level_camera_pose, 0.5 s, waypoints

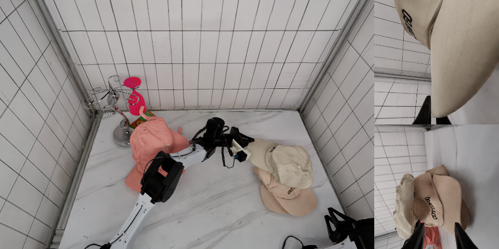R 505 809 250, -17 31 93, 4 95 -31, 39. L 268 766 544, 98 16 8, -13 95 -28, 4. Camera 903, 0 77 64, 100 0 0
R626702313483531593504595469039 L567691386598516508487595472004

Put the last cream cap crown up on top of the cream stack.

R626702313483531594504595469040 L567691387598515509488595472000
